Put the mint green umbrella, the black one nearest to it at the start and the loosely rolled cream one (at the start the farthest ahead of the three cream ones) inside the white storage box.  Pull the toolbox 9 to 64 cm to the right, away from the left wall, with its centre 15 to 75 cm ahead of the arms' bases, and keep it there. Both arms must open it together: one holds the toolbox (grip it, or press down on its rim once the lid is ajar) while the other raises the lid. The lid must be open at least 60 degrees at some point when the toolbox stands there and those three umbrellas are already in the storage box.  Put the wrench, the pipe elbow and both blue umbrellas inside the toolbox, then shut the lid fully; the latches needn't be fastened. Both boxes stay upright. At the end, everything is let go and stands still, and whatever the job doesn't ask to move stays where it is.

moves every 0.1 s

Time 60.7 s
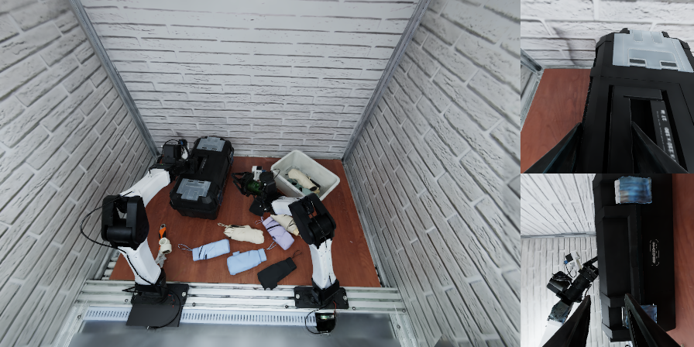C551 R474686392415511552508599493046 L420688414506566575600497496059

L480503495498488501500
L480503495498488501500
L480503495498488501490
L480503495498488501504
L480503495498488501500
L480503495498488501500
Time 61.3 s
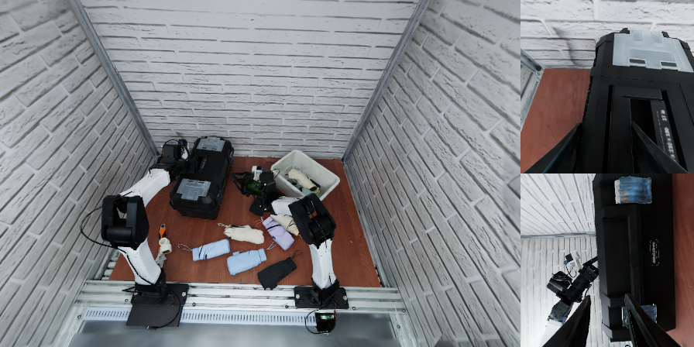C551 R474686392415511552508599493046 L420688414506566575600497496059

L480503495498488501500
L480503495498488501490
L500500500500500500504
hold
hold
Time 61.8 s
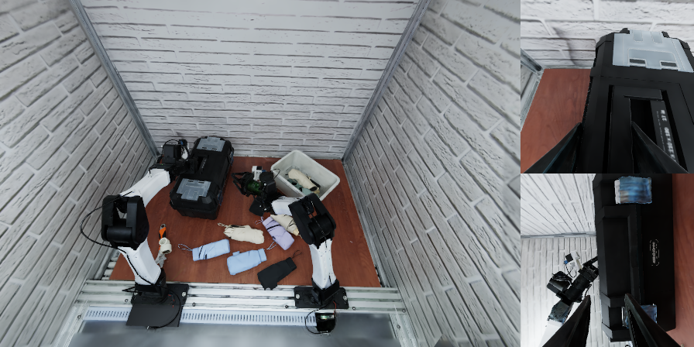C551 R474686392415511552508599493046 L420688414506566575600497496059

L499500500500499500490
hold
L498500500500499500504
L498500500
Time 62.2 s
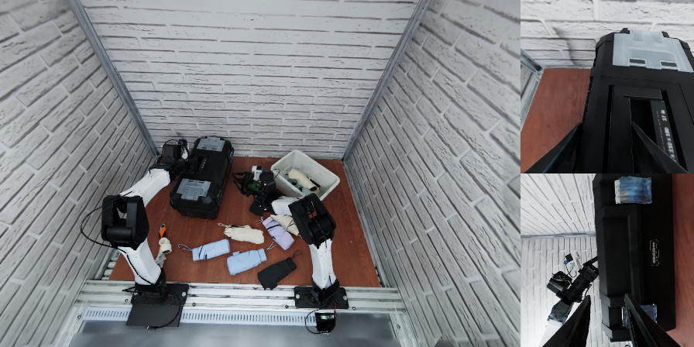C551 R474686392415511552508599493046 L420688414506566575600497496059

L498500500
hold
R492503507500504500500 L496499500500499497500
R484506513500509500500 L494498500499499493500
R481510517499510500500 L492496501498499487500
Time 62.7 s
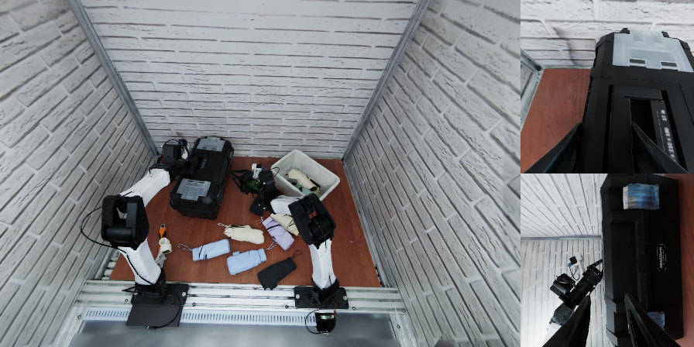C551 R472682395417507555507600497046 L420688414506566575600496495059

R479523515497508499500 L488495501498499481500
R484536513494505498500 L485494501497499475490
R488539513494505498500 L485494501497499473504
R492531509494503498500 L485495501497499472500
